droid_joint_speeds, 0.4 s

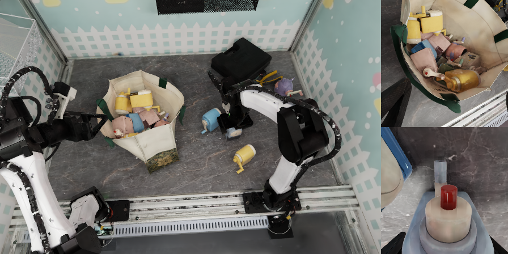R joints 22 100 68 -59 2 10, 278 -197 48, -2 -4 -100, 21 -98 3, 76. L joints 25 51 70 -76 53 23, 204 257 304, 65 -56 -51, -38 -83 41, 92. Camera -158 1 873, 49 -3 -87, -6 -100 0

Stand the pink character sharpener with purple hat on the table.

[0.01, -0.07, 0.45, -0.49, 0.01, 0.01, 0.19, 0.00, 0.00, 0.00, 0.00, 0.00, 0.00, 0.03]
